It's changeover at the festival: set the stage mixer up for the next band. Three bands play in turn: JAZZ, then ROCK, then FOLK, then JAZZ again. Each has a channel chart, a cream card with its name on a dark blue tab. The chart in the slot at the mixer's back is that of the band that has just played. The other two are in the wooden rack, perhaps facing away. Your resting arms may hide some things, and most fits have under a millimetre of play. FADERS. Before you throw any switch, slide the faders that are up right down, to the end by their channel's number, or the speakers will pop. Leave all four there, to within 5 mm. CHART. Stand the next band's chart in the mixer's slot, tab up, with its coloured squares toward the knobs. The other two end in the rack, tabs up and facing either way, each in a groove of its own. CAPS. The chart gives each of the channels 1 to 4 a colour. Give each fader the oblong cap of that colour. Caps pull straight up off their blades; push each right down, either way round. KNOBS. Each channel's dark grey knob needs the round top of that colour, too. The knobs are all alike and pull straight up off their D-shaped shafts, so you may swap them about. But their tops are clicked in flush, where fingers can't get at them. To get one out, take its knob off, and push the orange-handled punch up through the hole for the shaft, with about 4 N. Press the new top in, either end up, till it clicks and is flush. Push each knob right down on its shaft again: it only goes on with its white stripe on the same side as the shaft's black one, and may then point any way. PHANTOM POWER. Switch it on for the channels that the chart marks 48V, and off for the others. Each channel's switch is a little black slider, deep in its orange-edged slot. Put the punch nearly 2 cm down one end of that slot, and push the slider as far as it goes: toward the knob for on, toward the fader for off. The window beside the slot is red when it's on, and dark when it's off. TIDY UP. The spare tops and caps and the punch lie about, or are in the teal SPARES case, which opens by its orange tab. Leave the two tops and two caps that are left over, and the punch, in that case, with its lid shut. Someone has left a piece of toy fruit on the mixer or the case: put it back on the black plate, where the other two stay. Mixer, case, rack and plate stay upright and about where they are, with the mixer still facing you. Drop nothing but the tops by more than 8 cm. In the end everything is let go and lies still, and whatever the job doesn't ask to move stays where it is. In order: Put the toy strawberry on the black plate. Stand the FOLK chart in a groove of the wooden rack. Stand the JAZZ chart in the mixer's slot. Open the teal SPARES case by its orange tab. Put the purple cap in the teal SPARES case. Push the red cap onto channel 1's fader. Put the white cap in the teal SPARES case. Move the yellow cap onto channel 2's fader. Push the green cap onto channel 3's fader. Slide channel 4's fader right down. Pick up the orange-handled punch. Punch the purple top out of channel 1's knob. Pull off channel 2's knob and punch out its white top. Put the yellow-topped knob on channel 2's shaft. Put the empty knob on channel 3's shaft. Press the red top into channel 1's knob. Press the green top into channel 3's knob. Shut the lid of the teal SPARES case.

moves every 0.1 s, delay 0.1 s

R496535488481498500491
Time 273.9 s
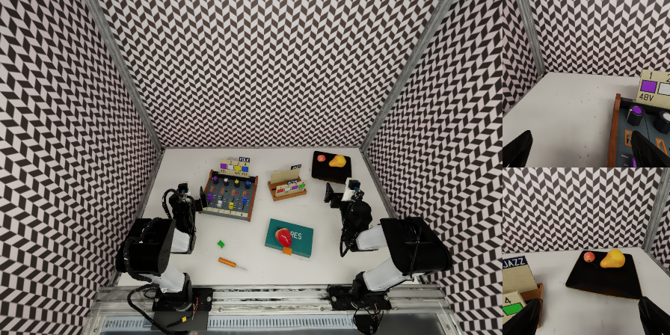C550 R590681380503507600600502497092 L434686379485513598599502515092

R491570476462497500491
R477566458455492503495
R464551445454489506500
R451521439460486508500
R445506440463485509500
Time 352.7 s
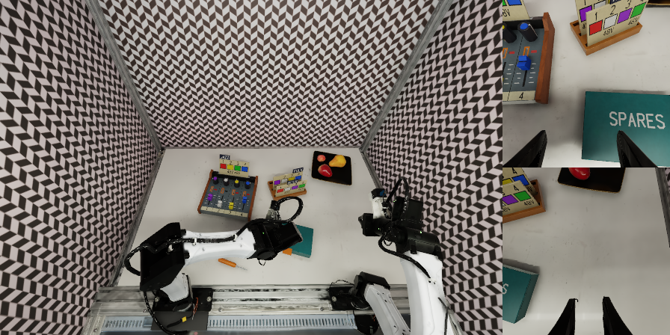C550 R598673338499578562600502499024 L517689337512568572598505479065

R504499504504499497500 L525543449515499495500
R503499504504500497500 L523544453515500493500
R503499503503500498500 L514545466514499494500
R502499503 L508545476512498495500
R501499502 L500536490510496496500
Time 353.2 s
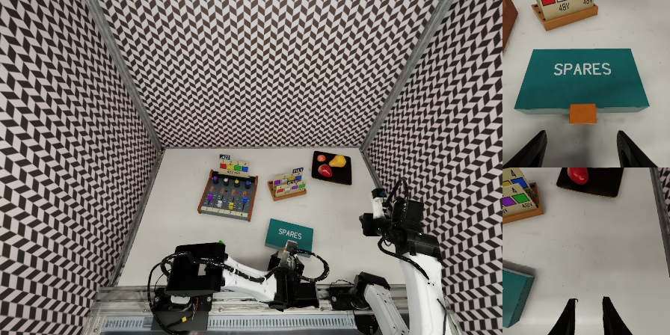C550 R599673339500576565600499500024 L532705313524556579596499471065

L495528497508496498500
L491518502506497500500
L490513503505497502500
L488513503505498504500
L486513503505498506500
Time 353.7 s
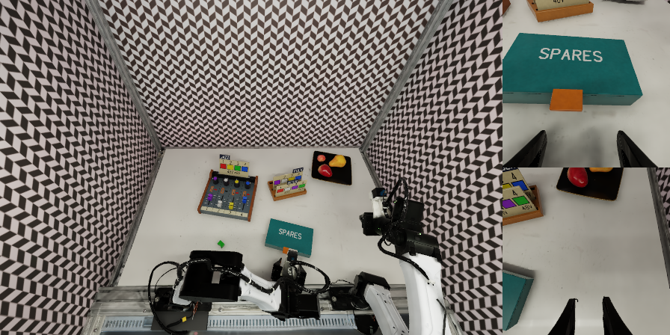C550 R599673339501576565600499500024 L534709312526552581596493473065

L486514503505499506500
L485515503505499507500
L487513502504499507500
L492507501502499504500
L496501501
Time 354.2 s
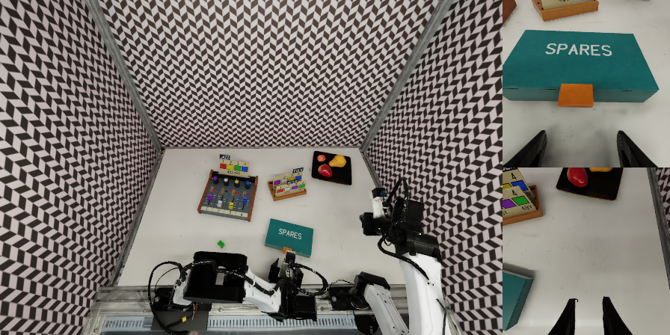C550 R599673339501576565600499500024 L532712312523550583597498474065

L497499501
hold
hold
hold
hold
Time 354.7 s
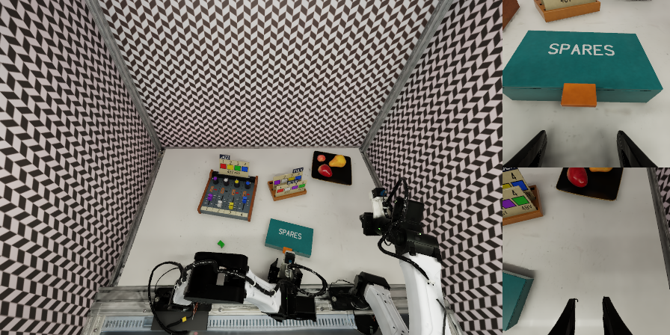C550 R599673339501576565600499500024 L531712312522550584597499475065

hold
hold
hold
L501499500500500500460
L501499500500500500460
L501499500500500500460
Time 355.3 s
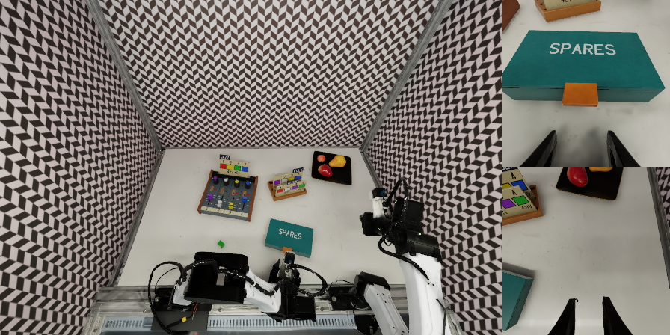C550 R599673339501576565600499500024 L531712312522550584597500475026

L501499500500500499480
L502499500500500499492
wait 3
L501500502
L502501504
L503503509
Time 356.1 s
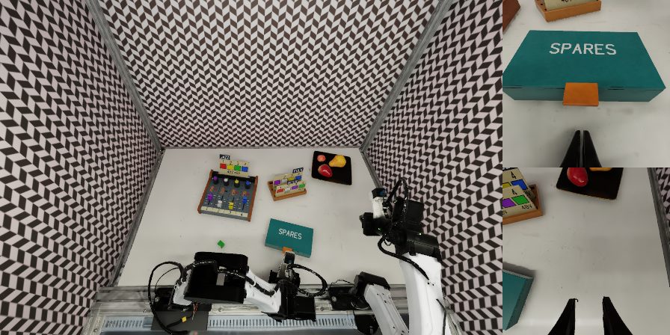C550 R599673339501576565600499500024 L531712312522550584597500475003

L503505512
L502506513
L502508512500502502500
L504508509
L504509508499502501500
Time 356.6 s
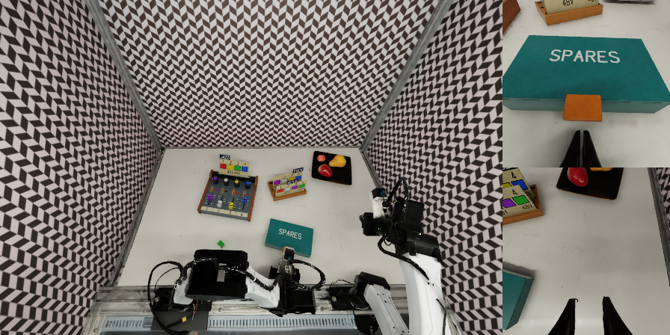C550 R599673339501576565600499500024 L531712316522549585597499475003

L503510508
L502511505498502502500
L502512504498502502500
L502512506498502502500
L502511505
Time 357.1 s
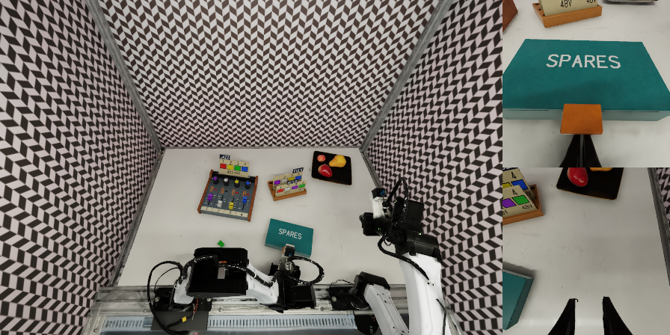C550 R599673339501576565600499500024 L532713319523549584597499474003

L501510504
L501508502
L501508502
L501508502
L501508502
